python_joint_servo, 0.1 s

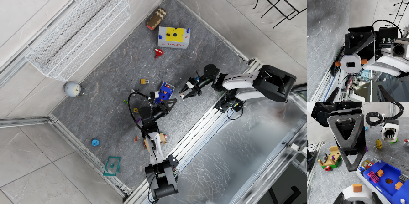R joints 14 87 14 54 -62 -1, 237 -95 118, 21 96 -16, 93 -25 -27, 33. L joints -30 105 46 32 71 -73, 249 -25 139, -22 -96 -16, 12 -19 97, 47. Camera 289 91 928, 5 -5 -100, -73 -68 0
right.servo_j([0.239, 1.518, 0.242, 0.935, -1.091, -0.023])
right.gripper.move(0.033)
left.servo_j([-0.523, 1.828, 0.799, 0.551, 1.232, -1.275])
left.gripper.move(0.047)

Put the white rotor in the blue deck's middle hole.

right.servo_j([0.250, 1.629, 0.238, 1.220, -1.147, 0.012])
right.gripper.move(0.027)
left.gripper.move(0.046)
